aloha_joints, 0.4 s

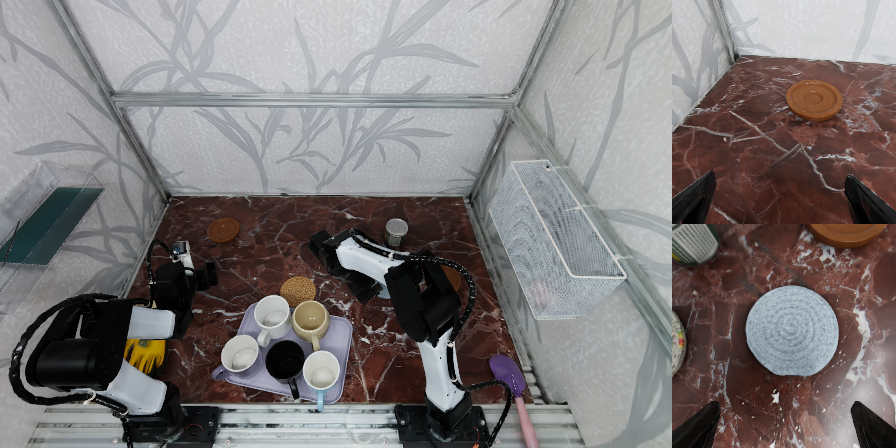R joints 38 118 85 -61 32 101, 345 -153 70, 27 -45 -85, -88 -46 -4, 93. L joints 2 90 21 47 -9 -1, 383 341 95, 91 18 -38, 18 -98 -4, 93. Camera -124 -62 877, 64 0 -77, 0 -100 0
[0.039, 1.570, 0.359, 0.827, -0.163, -0.020, 1.00, 0.661, 2.056, 1.491, -1.071, 0.561, 1.766, 1.00]

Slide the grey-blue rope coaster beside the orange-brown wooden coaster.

[0.039, 1.570, 0.359, 0.827, -0.163, -0.020, 1.00, 0.657, 2.094, 1.486, -1.070, 0.554, 1.762, 1.00]
